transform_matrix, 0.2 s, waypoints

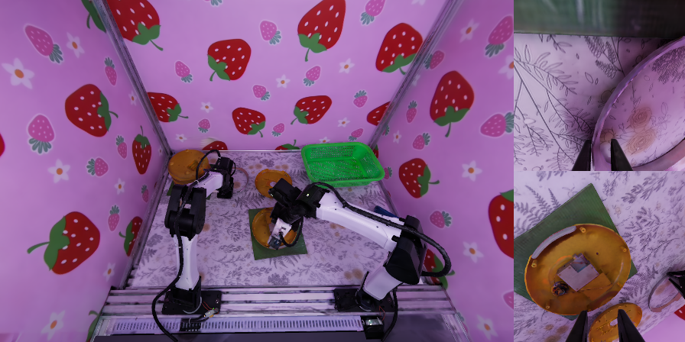R 228 -1 154, 14 31 -94, 39 86 34, 26. L 462 213 20, 34 -3 -94, 94 -8 34, 17. Camera -118 77 874, 64 -1 -77, -1 -100 0
right matrix: -0.910 0.388 0.144 0.228 0.414 0.858 0.305 -0.001 -0.005 0.337 -0.941 0.154; gripper: 0.026
left matrix: 0.086 0.937 0.338 0.462 0.996 -0.081 -0.028 0.213 0.001 0.339 -0.941 0.020; gripper: 0.017

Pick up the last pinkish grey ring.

right matrix: -0.911 0.387 0.143 0.228 0.412 0.858 0.305 -0.001 -0.004 0.337 -0.942 0.155
left matrix: 0.097 0.935 0.340 0.460 0.995 -0.091 -0.033 0.212 0.000 0.342 -0.940 0.018
